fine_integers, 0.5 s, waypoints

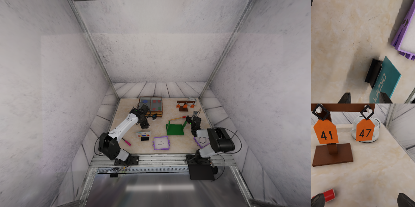R 382 -342 95, 89 -26 -37, -25 -96 8, 88. L 248 140 168, 8 -21 -97, -92 -38 0, 34. Camera -117 59 902, 65 -1 -76, -1 -100 0
38183,-34168,9517,24308,-2523,16263,8820,24792,14034,16791,24910,-16652,2850,3418

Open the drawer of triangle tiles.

38187,-34166,9521,24307,-2527,16266,8820,32873,9277,12708,28524,-8548,8226,3692
